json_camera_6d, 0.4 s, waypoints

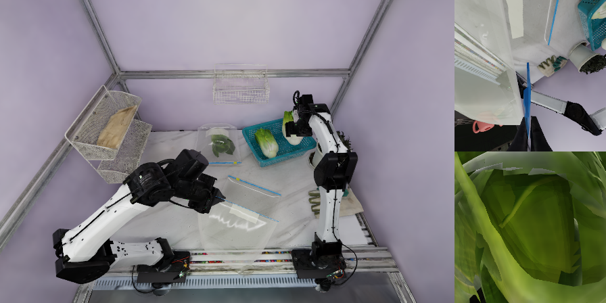R 335 -85 965, 2 28 96, 100 -1 -2, 67. L -19 145 601, 63 36 69, 35 -92 16, 3. Camera 874, -1 -65 -76
{"right": {"position": [0.335, -0.085, 0.965], "rotation": [-0.004, -0.961, 0.277, 1.000, -0.010, -0.019], "gripper": 0.067}, "left": {"position": [-0.019, 0.145, 0.601], "rotation": [-0.691, -0.138, 0.709, 0.353, -0.921, 0.165], "gripper": 0.003}}

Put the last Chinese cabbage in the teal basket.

{"right": {"position": [0.339, -0.102, 0.982], "rotation": [-0.027, -0.972, 0.233, 1.000, -0.024, 0.015], "gripper": 0.064}, "left": {"position": [-0.020, 0.145, 0.601], "rotation": [-0.692, -0.138, 0.709, 0.352, -0.921, 0.164], "gripper": 0.000}}
